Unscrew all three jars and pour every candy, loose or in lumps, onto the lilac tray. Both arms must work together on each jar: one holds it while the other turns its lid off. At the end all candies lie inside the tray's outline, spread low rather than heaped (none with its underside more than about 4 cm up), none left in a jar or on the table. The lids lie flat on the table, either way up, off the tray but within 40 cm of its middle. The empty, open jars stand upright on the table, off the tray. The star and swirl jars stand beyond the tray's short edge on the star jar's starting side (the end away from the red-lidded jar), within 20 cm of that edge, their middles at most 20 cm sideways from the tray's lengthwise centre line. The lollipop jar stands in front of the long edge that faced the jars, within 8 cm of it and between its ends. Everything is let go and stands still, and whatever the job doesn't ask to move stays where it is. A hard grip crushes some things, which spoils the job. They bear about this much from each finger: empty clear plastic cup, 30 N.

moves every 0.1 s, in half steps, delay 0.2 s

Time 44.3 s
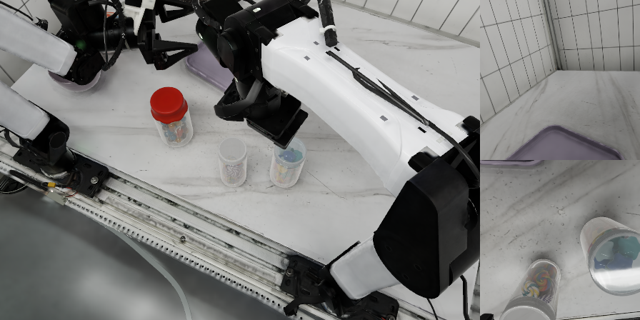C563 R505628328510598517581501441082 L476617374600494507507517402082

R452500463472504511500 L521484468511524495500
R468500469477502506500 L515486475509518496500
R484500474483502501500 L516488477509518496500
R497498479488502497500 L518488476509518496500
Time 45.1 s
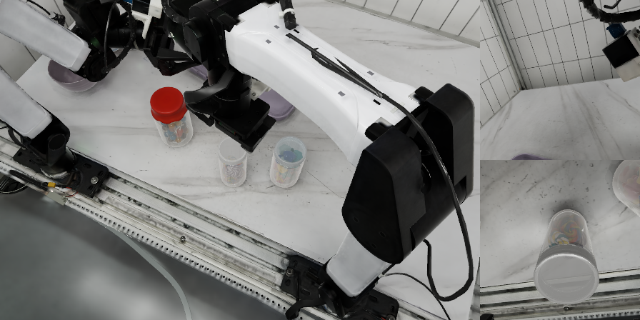C563 R492629324500600502580502440082 L482614365598492484486523404082

R506498489494500496500 L515492484505514497500
R505500491 L512492488505510497500
R503500497 L508496494504506498500
L505494496
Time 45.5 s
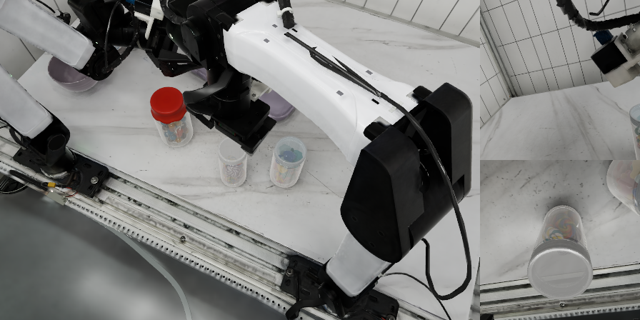C563 R493628322501600499580499440082 L483614363597491477480525405082

L504494498
L504496500
L504494500
L504496500
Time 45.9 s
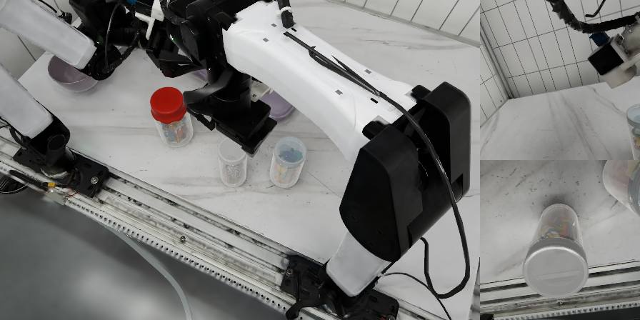C563 R493628322502600498580498440082 L484614362597491476479526406082

hold
hold
hold
hold
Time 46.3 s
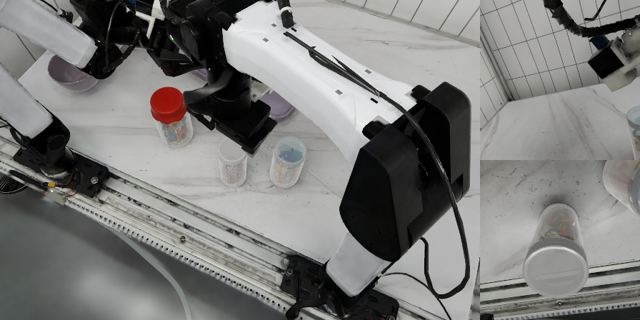C563 R493628322502600498580498440082 L484613362596491475478527406082

hold
R499530503
R498560505
R500562504
R498558505
R493550510
R494546507
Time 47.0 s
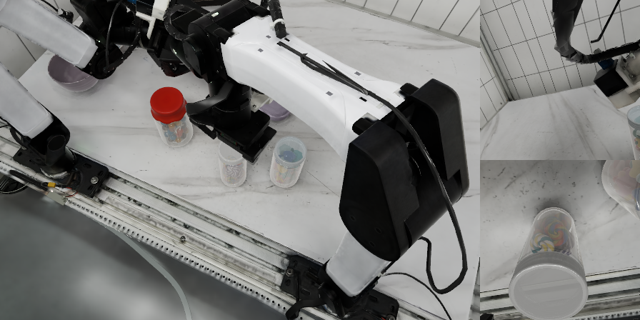C563 R493635321503600497580496440082 L484613362596491475478527406082

R495540504
R496526506503500501495
R499518503503500501495
R501514502500500500492
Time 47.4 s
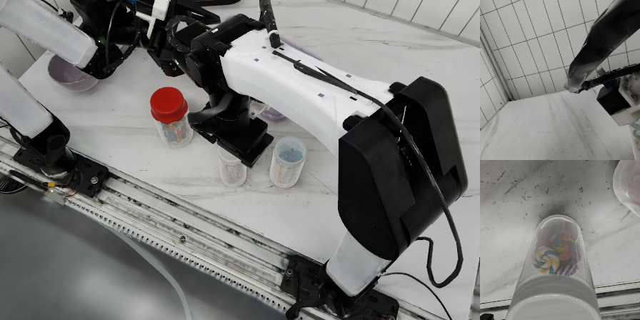C563 R493640322502600498580498440081 L484613362596491475478527406082

R504512498499500498492
R503510497499500498492
R503510497499500498492
R503510497499500498492
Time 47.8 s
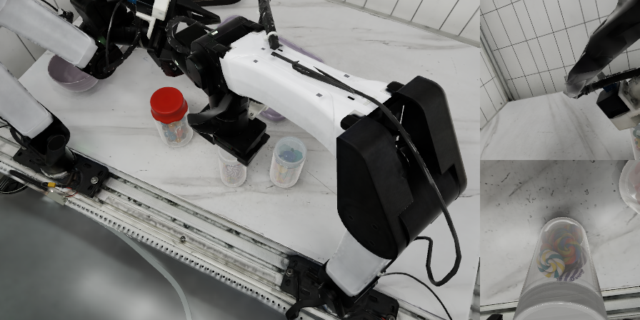C563 R492641323501600499580499440070 L484613362596491475478527406082

R504506498499500498492
R502504499500500500492
R503502501500500500492
R504502498499500498492
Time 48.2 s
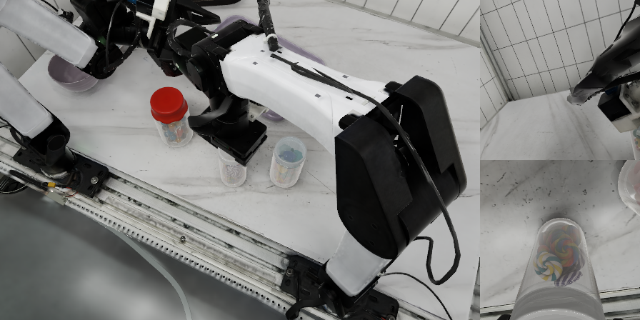C563 R492642323501600499580498440058 L484613362596491475478527406082

R503500497499500498492
R503502497499500498495
R504500498499500498506
R508472507505500506500
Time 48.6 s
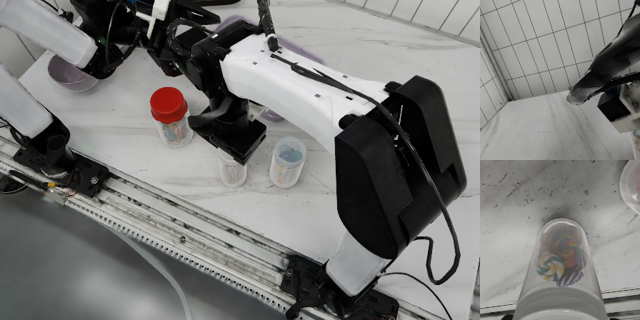C563 R492642323501600499580498440056 L484613362596491475478527406082

R511444515511500515500
R514422520515500522500
R520402533522498529500
R518390543525496535500
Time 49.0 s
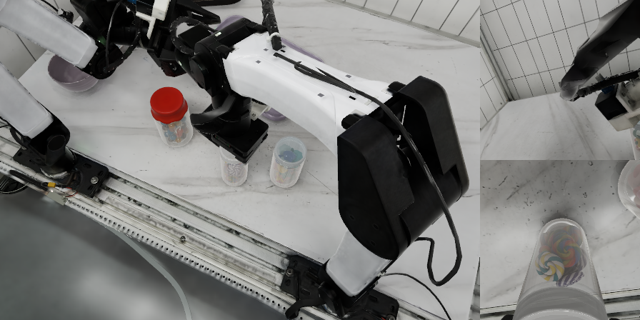C563 R494641323500600499579500439056 L484613362596491475478527406082

R516390550528494536500
R505416535522492527500
R505420535522490529500
R508416540523490531500
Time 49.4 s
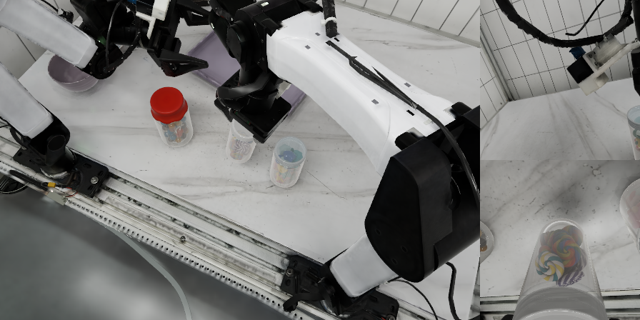C563 R499630330488599509576515437056 L484613362596491475478527406082

R514400553528492538500
R519388564536492539500
R515384561536490540500
R508390556536488539500
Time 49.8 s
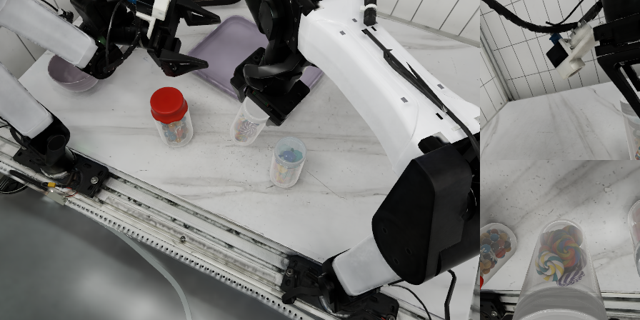C563 R504623335477596513574526437056 L484613362596491475478527406082

R500408542532488531500
R494418536530488526500 L500504500
R493422532527488525500 L500506500
R497420537529490524500 L500508500
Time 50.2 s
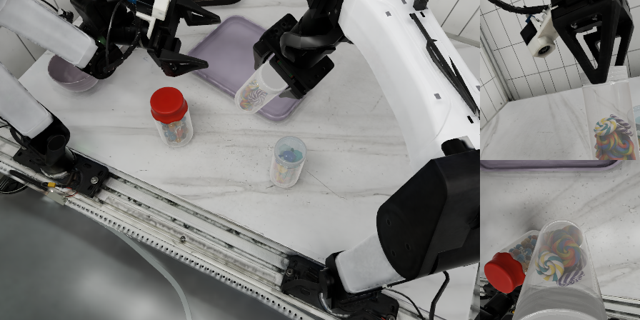C563 R508614343465591522569541440056 L484613362596491475478527406082

R499426536528492522500 L500508500
R494438529524490520500 L499506498
R490442527522490519500 L497506499
R489442529523490516500 L497506499
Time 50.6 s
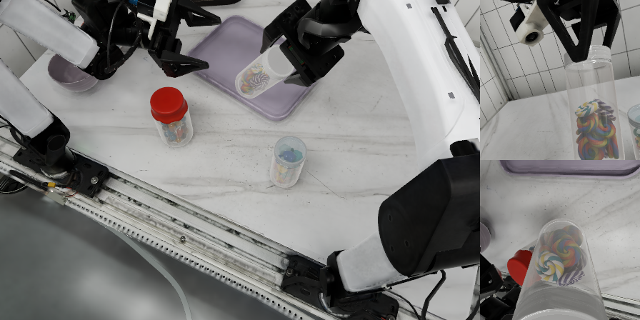C563 R510609346458587527565549443056 L484614362596491475478527406082

R491444528523492516500 L497508499
R493446528520492515500 L497508499
R493446528520492515500 L497508497
R491448524521492512500 L497508497
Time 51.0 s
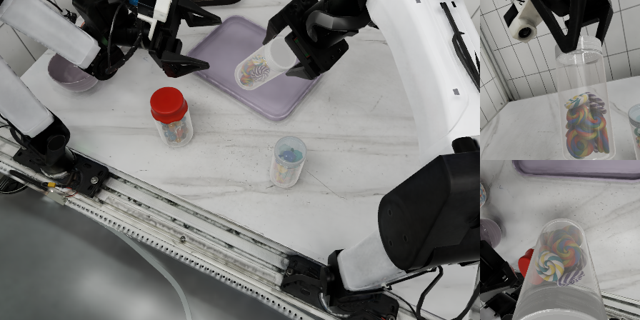C563 R511606348455584529564553445056 L484614362596490475478528406082

R488454517518492511500 L497508497
R486458513518492509500 L497508497
R488458512518494509500 L497508499
R489458514518494509500 L497504499
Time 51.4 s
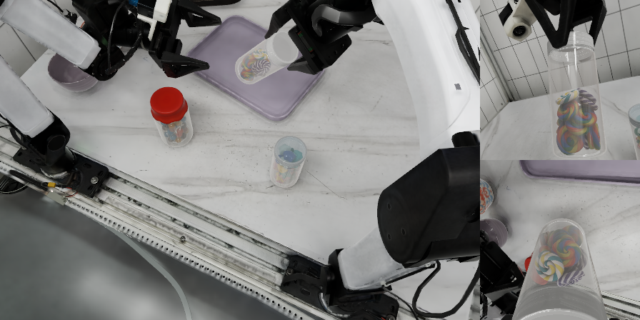C563 R512605350453583530563556445056 L484614362596490475478528406082

R489460514518494509500
R491462513517494508500
R492470512515496504500
R497480508511498504500
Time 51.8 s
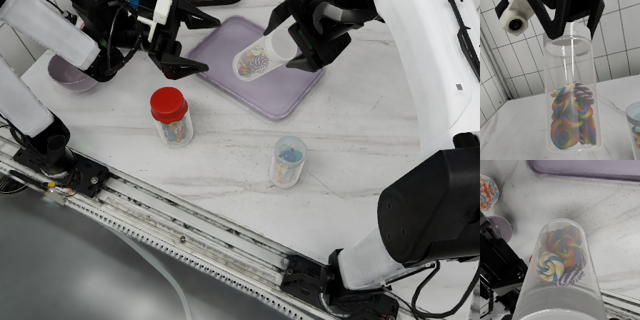C563 R511603350450581531562558448056 L484615362596491475478527406082

R499488503507500501500
R500492500
R501494497
R501496497
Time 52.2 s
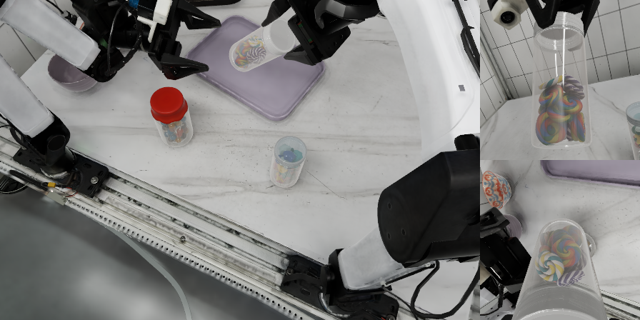C563 R510600352448579534562562451056 L484615362596491475478527406082

hold
hold
hold
hold
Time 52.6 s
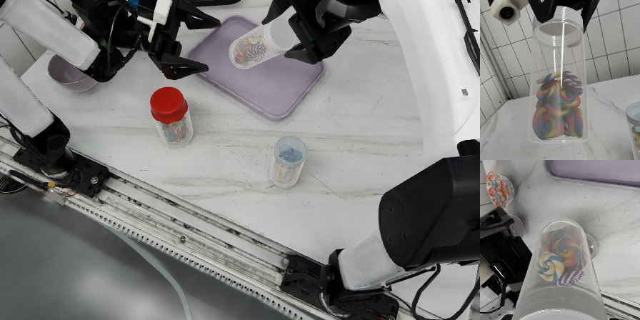C563 R510599351448578535562563452056 L484615362596491475478527406082

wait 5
R502504499 L530498493
R502504499 L559498486
R502504499 L577496486
R502504499 L584500496
L580506507498492501500
R499504498 L563508508497492503500
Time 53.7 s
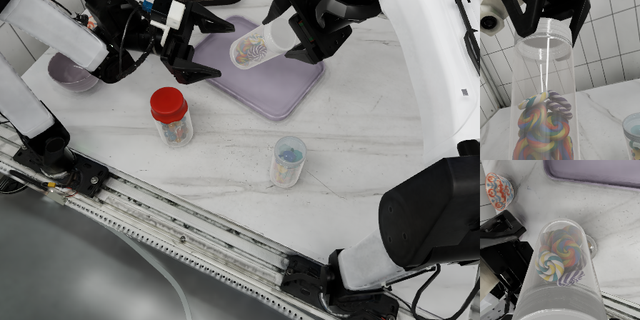C563 R510599352449578535562562452056 L492614357595490471475528407082

L555506510499492503500
L548504509498492501500
L539506508500494500500
L527508510499494503495
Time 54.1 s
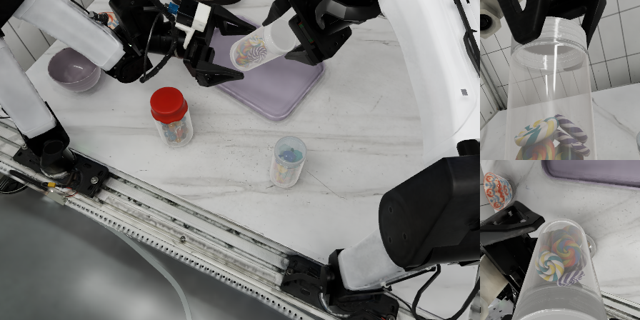C563 R510600351449578535562562451056 L501614356596491472476527407082

L514506511501494502495
L511502510500496500492
L510500507502498499492
L511498504502500499492
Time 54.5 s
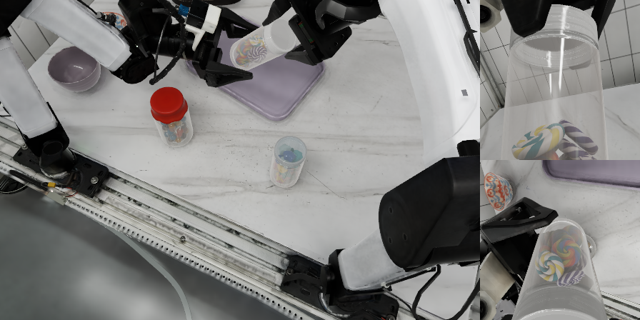C563 R510600351449578535562562451056 L504615357596492474477526406076

L509500505502500499492
L505504502500500500492
L503506501498500501492
L500502500500500500492
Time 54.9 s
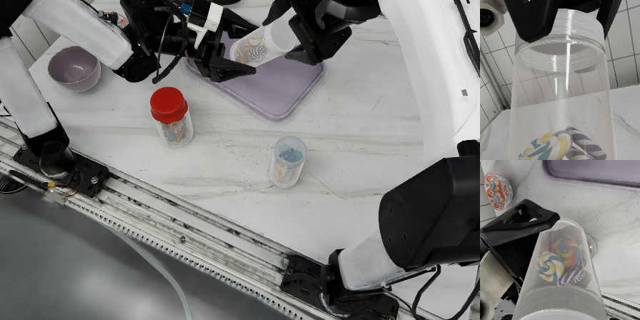C563 R510600351449578535562562451056 L505614357596491474478527406064

L500498500500500500492
L500498500500500500492
L500498500500500500492
L500498500500500500495
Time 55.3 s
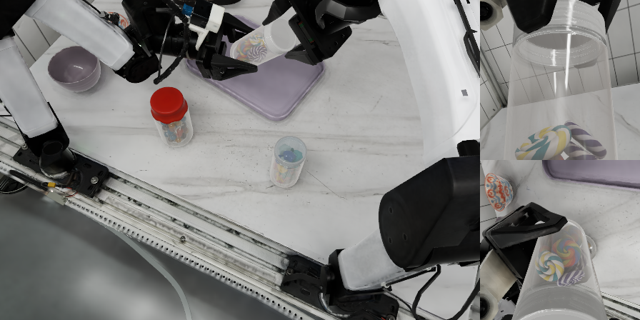C563 R510600352449578535562562452056 L505615357596492475478527406054

L500498500500500500495
R499500498523466483500 L500498500500500500506
R499500498547430467500
R502500499567402454500
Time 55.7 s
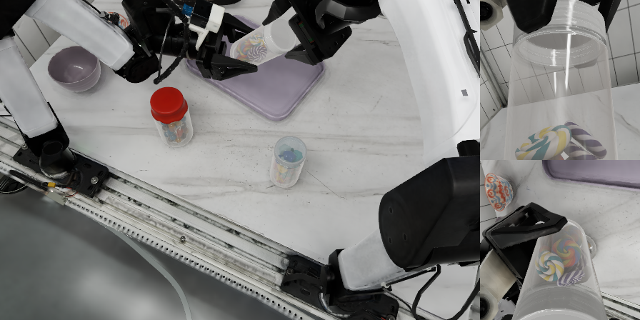C563 R510600352449578535562562453056 L505615357596492475478527406054

R502500499579386446500
R497500499583376442500
R497500497585374441500
R497498497585372441500
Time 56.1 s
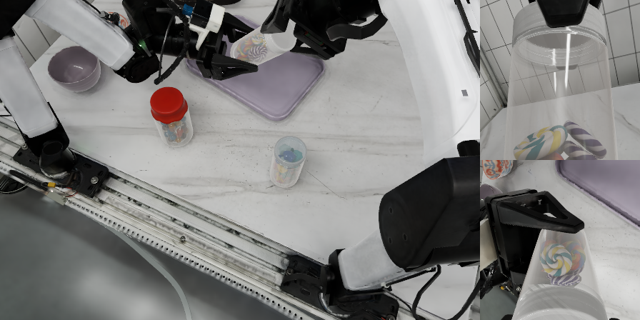C563 R510600352449578536584554501056 L505615358596492475478527406054

R497498499585372441500
R497498499585370441500
R495498498585370441500
R499492494562404458500
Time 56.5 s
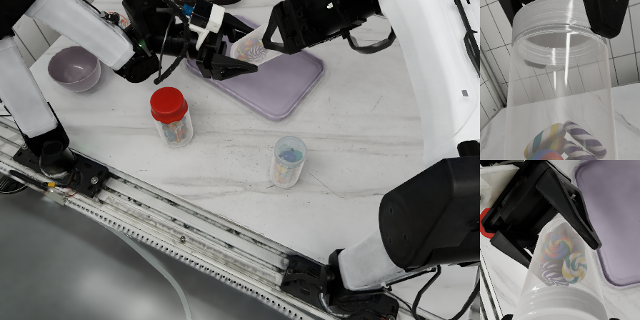C563 R510600352449578537574517566056 L505615357596492475478527406054

R503486492539440475500
R506480489519466489500 L498496501
R503478488509480496500 L498494501
R504476485503488501500 L498494501
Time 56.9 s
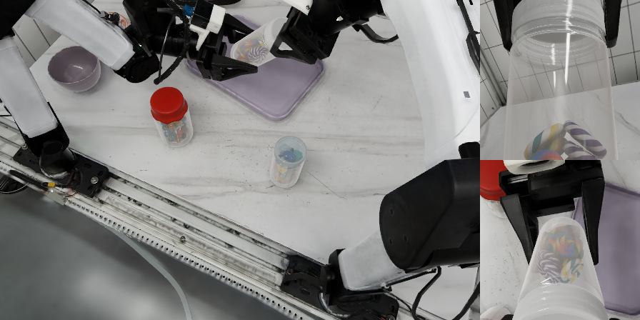C563 R511599351450578537539482590056 L505616357596492474477526406054

R504478485499492503500 L497494499
R505482482497494503500 L497494499
R504486480495494503500 L499494498
R502492481493494503500 L499494498
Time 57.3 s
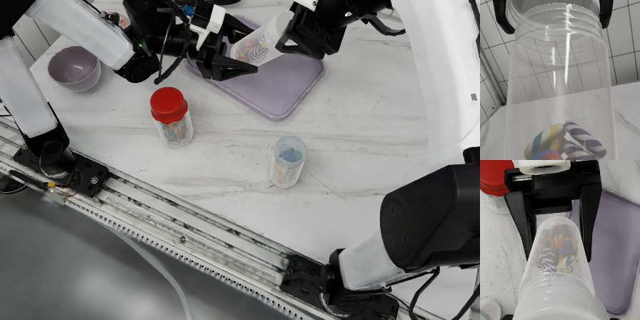C563 R512596351449577539534476591056 L505616357596492475477526406054

R499494483493496503500 L499496498
R498498486493496503500 L500496500
R496502486493496503500
R497500488493496503500
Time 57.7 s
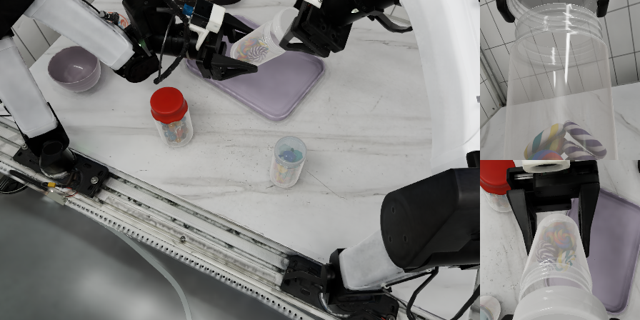C563 R513594350449577539533476591056 L505615357596492475477527406054

R495500489493496503500
R496500491493498503500
R497506495495498503500
R499510498
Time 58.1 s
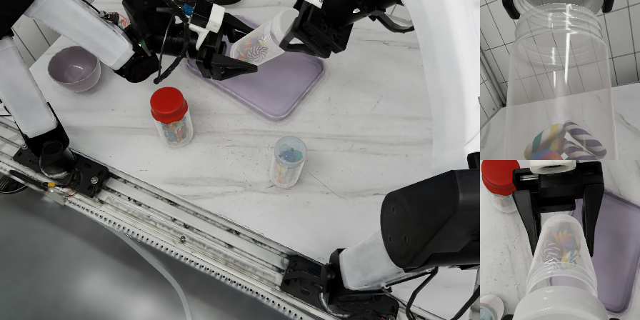C563 R513593349448577538533477592056 L505615357596492475478527406054

R499508503
R499508503
R500508504
R500506504
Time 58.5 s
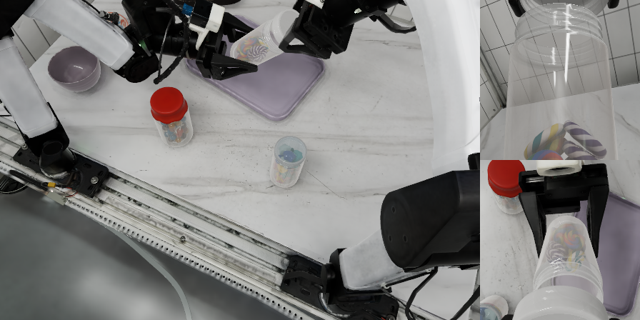C563 R513593348447577536532478592056 L505615357596492475478527406054

R499504503
hold
hold
hold
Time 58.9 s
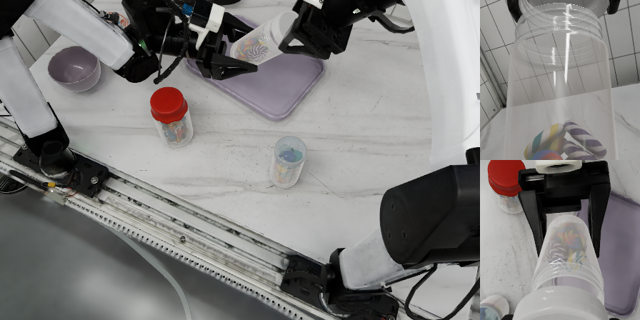C563 R513594348447577536532479592056 L505615357596492475478527406054

R525510502495502494500 L484512523498498505500
R551518501490502489500 L469522547495496513500
R568524499488504484500 L459530563493494519500
R565542498486502480500 L454536568491494524500
R556560492485500476500 L454540563489496525500
R554574493484500474500 L453542561490498527500
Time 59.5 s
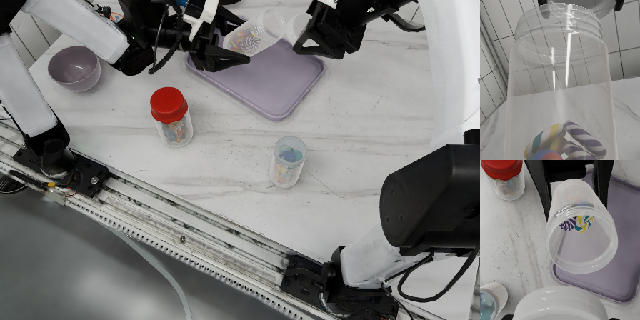C563 R520597350451580534534482592056 L501617365598495479481524405054

R543564493485500478500 L465536543492500521500
R543570498485502478500 L464538541492502521500
R543574502487502477500 L462540542492502521500
R547588502486504474500 L454542557491500524500
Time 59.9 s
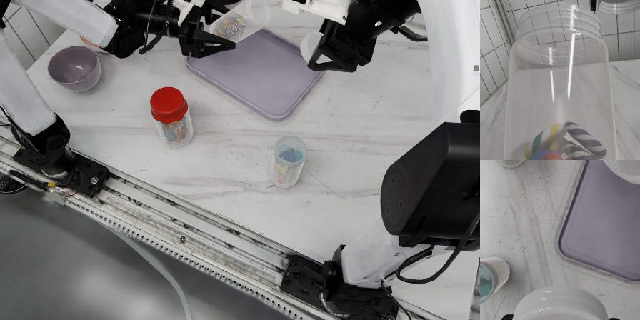C563 R526606349457586527532486594056 L494621376599504484483518403054

R540570506490502478500 L462536542491500519500
R541570507490502478500 L463542535490502520500
R544572508491502476500 L462548533488504521500
R549586506488504475500 L456548547487502524500
